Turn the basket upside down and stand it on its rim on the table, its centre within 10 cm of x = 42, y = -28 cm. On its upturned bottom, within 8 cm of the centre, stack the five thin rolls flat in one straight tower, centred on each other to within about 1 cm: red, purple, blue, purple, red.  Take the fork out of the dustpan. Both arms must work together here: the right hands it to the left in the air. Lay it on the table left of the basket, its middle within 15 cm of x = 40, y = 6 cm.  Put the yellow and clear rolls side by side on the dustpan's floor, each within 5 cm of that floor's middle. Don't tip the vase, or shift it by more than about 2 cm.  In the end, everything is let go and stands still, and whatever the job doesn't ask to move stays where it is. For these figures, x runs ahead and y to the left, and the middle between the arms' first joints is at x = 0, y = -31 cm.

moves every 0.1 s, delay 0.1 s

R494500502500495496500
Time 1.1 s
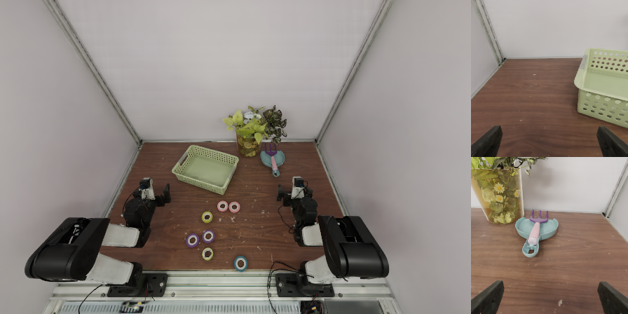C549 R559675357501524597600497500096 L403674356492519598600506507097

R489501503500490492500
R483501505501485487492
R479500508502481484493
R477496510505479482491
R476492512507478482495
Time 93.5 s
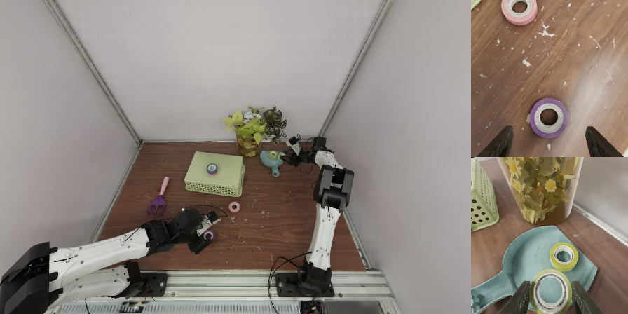C549 R559682410426546549557505582041 L465687304541587529557501418074

hold
R501497500
R501497500
R501497500
R501497500
R501496500
R501496500
R501496500 L498509499
R501496500 L495520498
R501496501 L495527498
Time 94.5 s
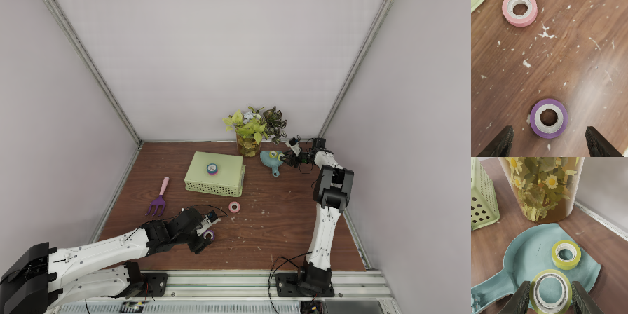C549 R559684409426546548557506582041 L466687304541586530557501418074

R501496501 L494532497
R501496501 L498525499
R500496501 L500519500
R500496501 L500514501
R500497500 L499513500
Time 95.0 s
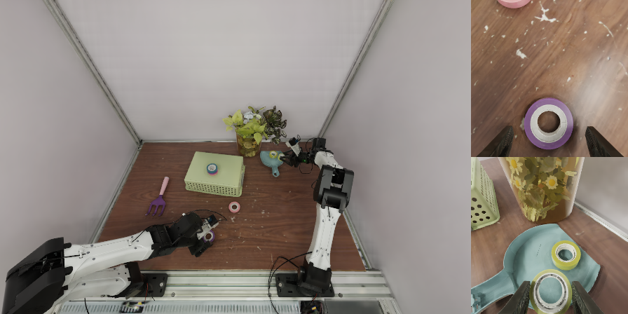C549 R559683409426546549557506582041 L465694303541586530557501418074

L497514498
L496515498
L495514497
L495512497
L495510497499501502460
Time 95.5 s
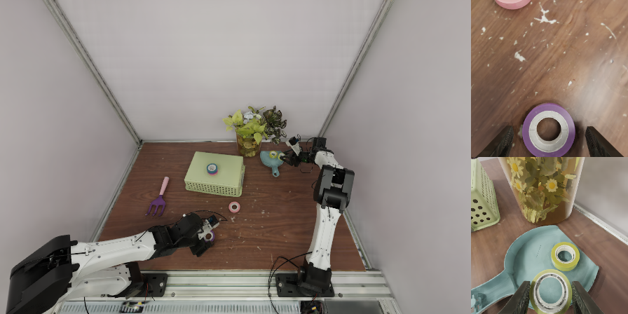C549 R559682409426546549557505582041 L465696304542585531557501418074

L495510497498501502460
L495510497498501502460
L494511496498501502460
L493510497498501503460
L492510496498500503460
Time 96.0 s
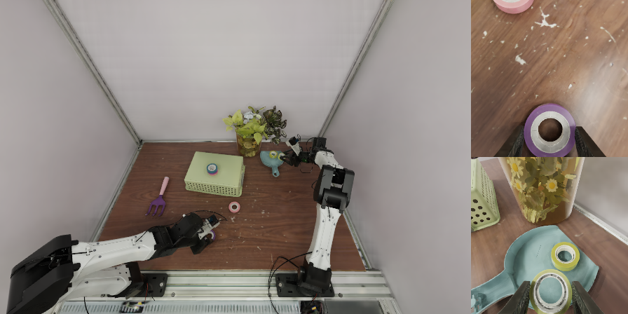C549 R559682409426546549557505582041 L466696304544584532557501418052

L492510495498500504490
L491510495497500504490
L491510494497500505490
L491510494497500505490
L491495495497500505490
L491480496497500505490
L492474497497500504490
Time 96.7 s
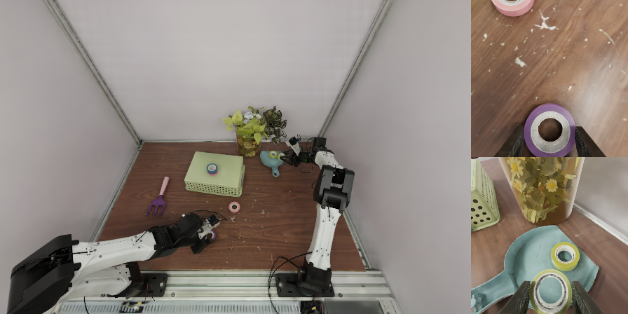C549 R559682409426546549557505582041 L466696304544585531557501418052

L497465510499499502490
L502460524501498499490
L505466522
L506469524501499498490
L506474524500500499490
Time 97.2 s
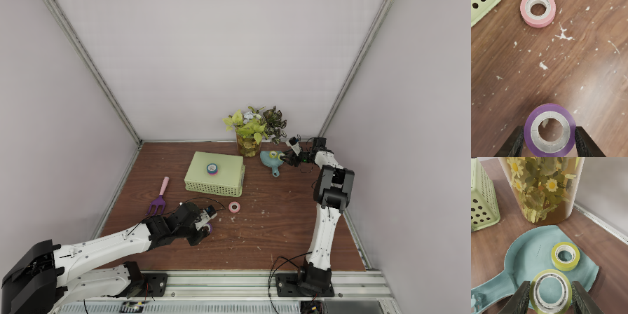C549 R559682409426546549557505582041 L463687309539587531560502420052

L507470533500499498490
L509465537502499497490
L509464536502499497490
L509465535502499497490
L508466535501499497490
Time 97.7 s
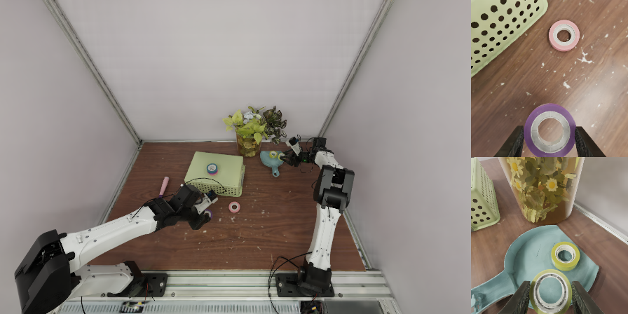C549 R559682409426546549557505582041 L464679323536587532564502423052

L507467535501499497490
L507466535501499497490
L507466534502499497490
R496504502499500499490 L507465534502499497490
R492507503498500498490 L507466534501499498490
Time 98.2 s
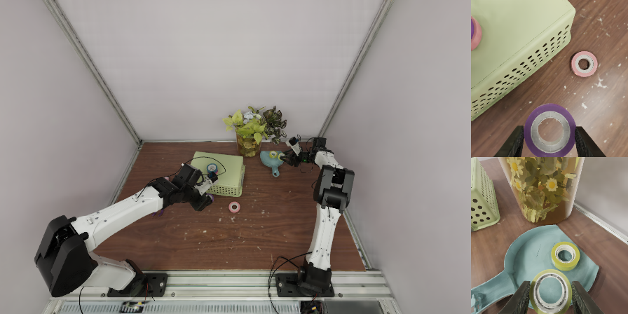C549 R559682409426546549557505582041 L465671337535587534567502426052

R489510505498500497490 L507466535501498498490
R485512506497499497490 L506468535501498498490
R488510505498499498490 L504476522
R491511505497500496490 L503482521
R495513505496500495490 L504486519
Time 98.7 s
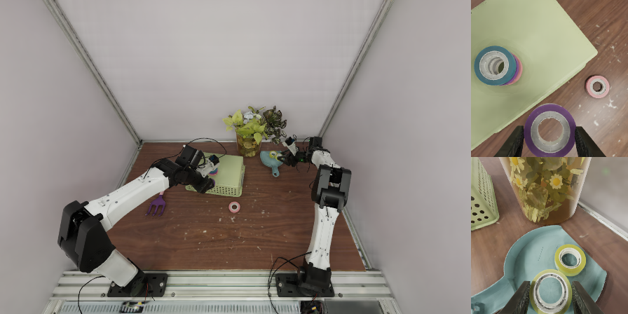C549 R556684410427549547557504582041 L466663351533587536570503428052

R496513506495500495490 L505485524501501497490
R495512505496500496490 L505485518502501497490
R495518503495500496490 L505486515502501497490
R496524500494499496490 L506487513503501496490
R497522500494499496490 L506488515503501496490
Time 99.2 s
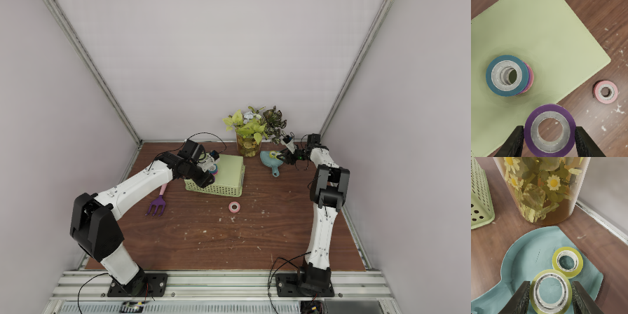C549 R555683411431555547558503581041 L465664357532588534570502429052

R498520501495499496490 L506489515503501496490
R497520501495499496490 L507486516504501496490
R496520501495499496490 L508485516504501496490
R496520501496498496490 L508485515504501496490
R496520501496498497490 L507485514504501496490
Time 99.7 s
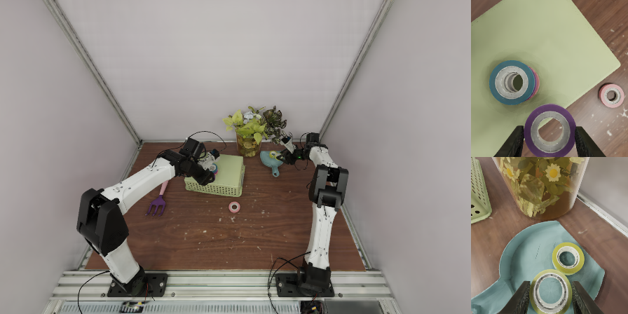C549 R555684411434560546558503581041 L465665361532588534570502429052

R497519501496498498490 L506485511504501496490
R497518501497499499490 L506484509504501496490
R497518501497499500490 L507483507504501496490
R497515500 L507483507504501496490
R497510501 L507483507504501496490
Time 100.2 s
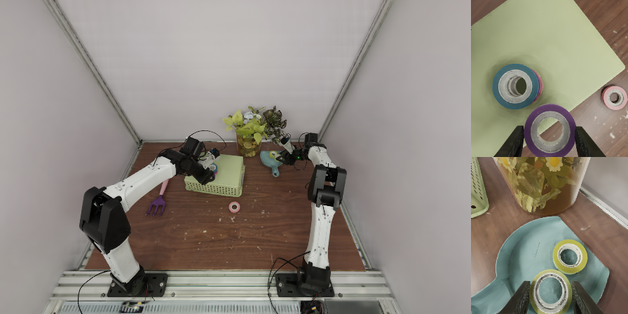C549 R554688411435562543558504581041 L465666362532589533570502429052

R499502501 L507483507504501496490
R500496502 L506485506503500496490
R501495502 L504491504502500498490
R500496501 L502496501
R500498500
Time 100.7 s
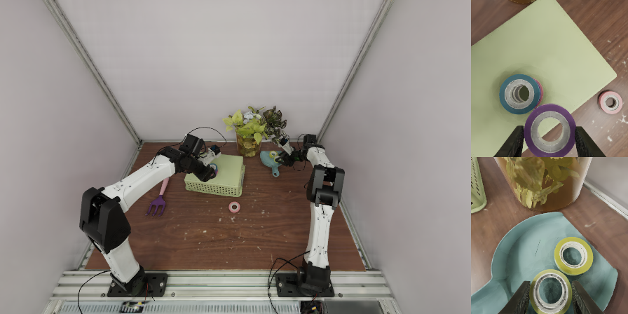C549 R554690411434563542557505582041 L467662364535587536569502428052

hold
R500498500
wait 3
L499500513
L498501525
L497505536
L494512536
L494521520497501502490
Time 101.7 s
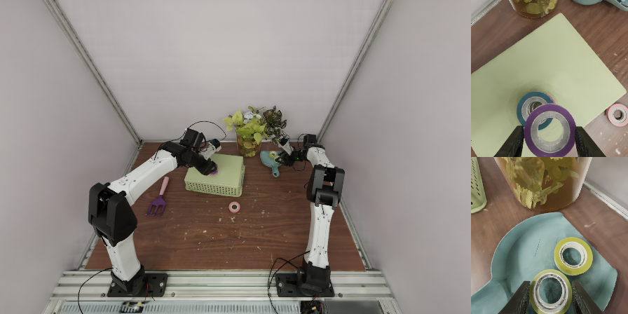C549 R554690411434563542557505582041 L467661373536585539571503429052

L496524506497502502490
L499518497497503501490
L500513497498502501490
L500510498
L499510498
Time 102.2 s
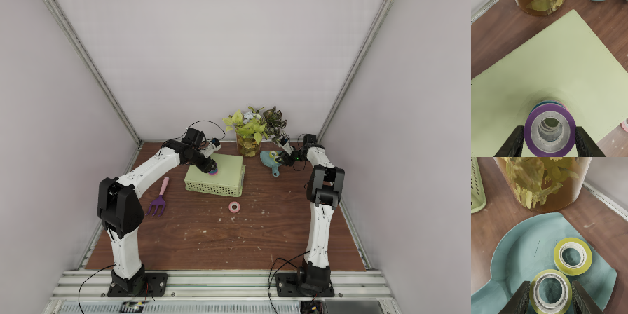C549 R554690411435562543557505582041 L466664377536585538571502429052

L499510498
L499510498
L499510498498501501523
R500498500 L499508499498501501523
R500498500 L499506499499501500520
R500498500 L499503499
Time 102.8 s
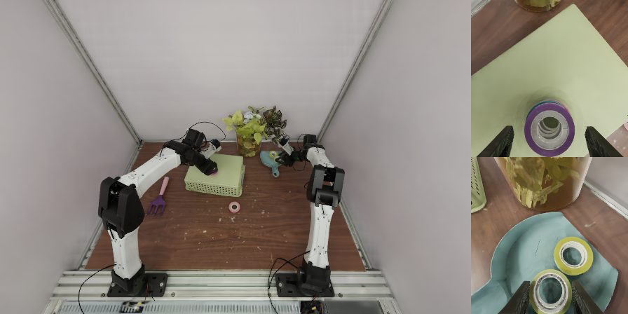C549 R554690411434563542557505582041 L466667377535586537570502428073

R500498500
R500498500 L499497501
R500498500 L500496501
R500498500 L500497501
R500498500 L495484495
R500497500 L489472490
R500497501501500500514 L481466481
R500497500501500500510 L476459474
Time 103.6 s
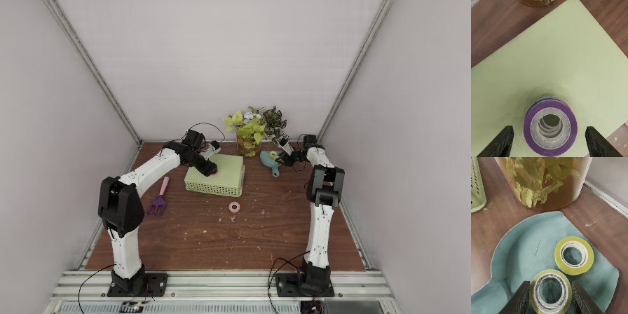C549 R554690411434563542557505582041 L464667376535587535570501428074

R500498500501500500509 L485466465502501500500
R500498500 L497479460501503500500
R502492501501500502500 L512498461499504501500
R503486500502500503500 L524508465499504501500
R510481500503501506500 L531509471500503500500
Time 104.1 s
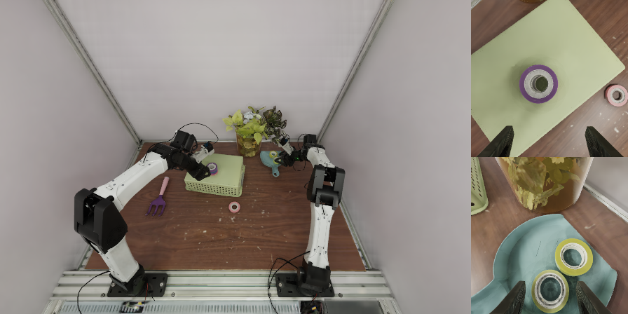C549 R554689411434562543557505582051 L461661364536587534568501426074

R517478499503501509500 L530506475502502499500
R526478498503503510500 L528501479504500499500
R530479498503504510500 L527499480505499498500
R529474496503505506500 L528499480505499498500
R526468494504506503500 L528501480505499498500
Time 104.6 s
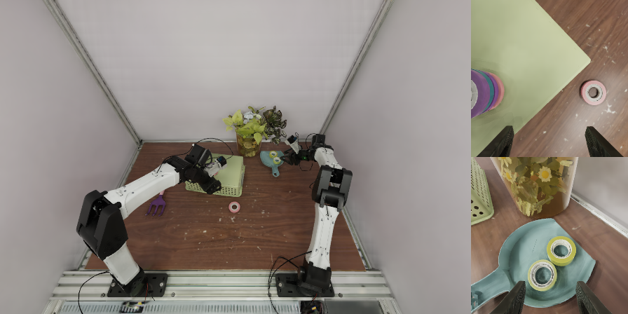C549 R561683411430553547559507580051 L473669352538588528562499421074

R521467485504508500500 L528502481505499499500
R519471477503509498500 L528502481505498499500
R514482470502509497500 L528502481504498498500
R512491469502510495500 L527505481504498498500
R510493471500509494500 L523511485503498499500
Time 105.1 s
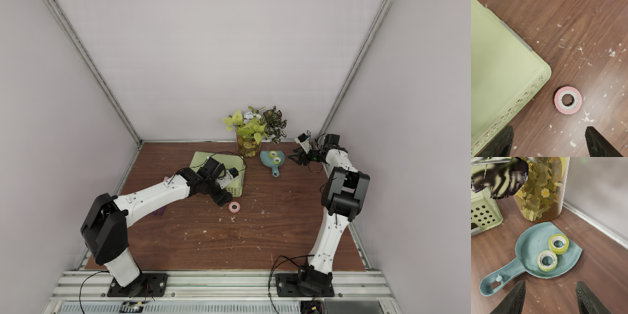C549 R568670401434551555566504575051 L486674342540587527557499418074

R510491477500509494500 L518515489503497499500
R511489486500508494500 L513515495503497499500
R510490493499506495500 L507518499502496500500
R509492499498505496500 L503517502502496501500
R508495501497504498500 L502515503502497501500
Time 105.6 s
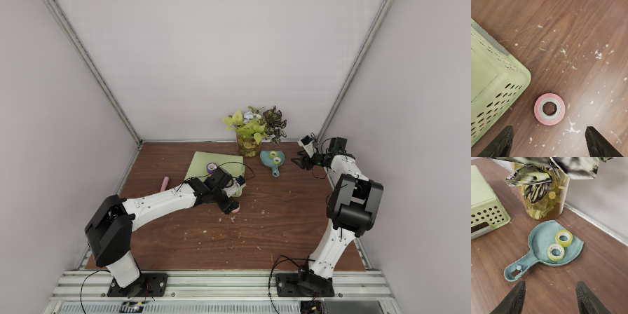C549 R568663391439552560570499571051 L492679337542586528556499417074

R508494501497504498500 L501513502502497501500
R508491502498503498500 L502511501501497501500
R508489503499503498500 L501510501501497501500
R508489503499503498500 L501510501
R508490502498503498500 L500511500
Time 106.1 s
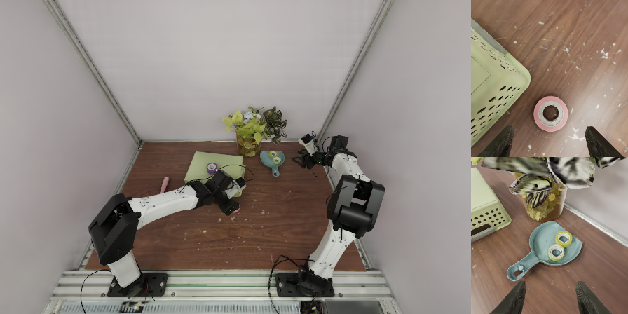C549 R568661391440553560571500571051 L492683338542586529557500418074

R508491502498503498500 L500511499
R508493502498503498500 L500508499
R508497502498503498500 L500506500
R508499502498503498500 L500504500
R508500502499503498500 L500504500
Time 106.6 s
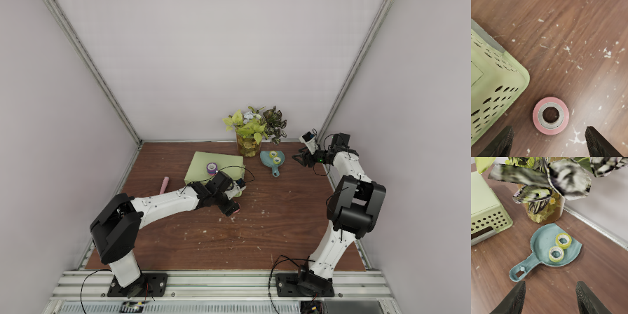C549 R568658391440553560571501571051 L492685338543586529557499418074

R508499503499503497500 L499505499
R508499503499503497500 L499505499
R507499503499503498500 L499504499
R505500502 L499503500
R503502501
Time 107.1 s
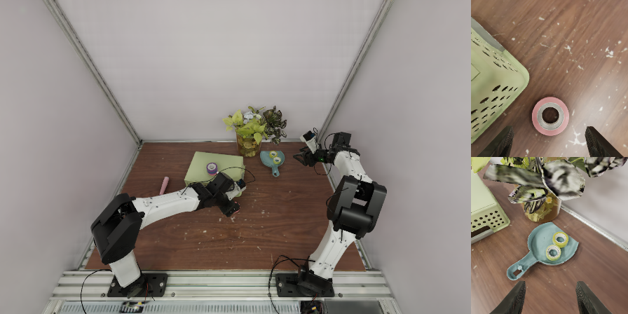C549 R570657391442554561572500569051 L492686337541586530558500419074

R501502500
hold
hold
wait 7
L500510498
L499521496
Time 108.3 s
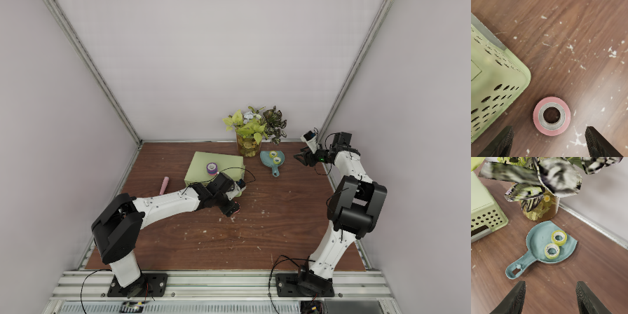C549 R570658391443555561573500568051 L492686338541586531559501419074

L500527496
L501526498
L504515502
L505507504502500497500
L505502505502500497500
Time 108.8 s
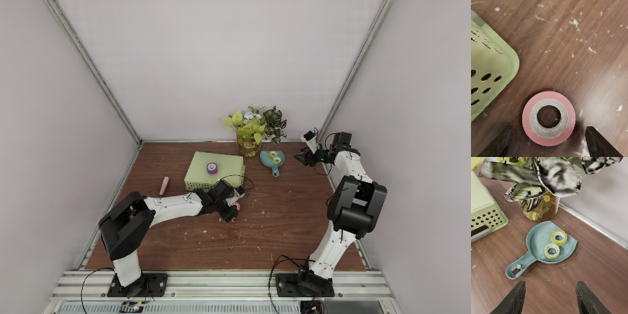C549 R570658391443555561573500568051 L491696335539587529559501419074

L504502504
L502504502
L501506501
L500504501
L500502501
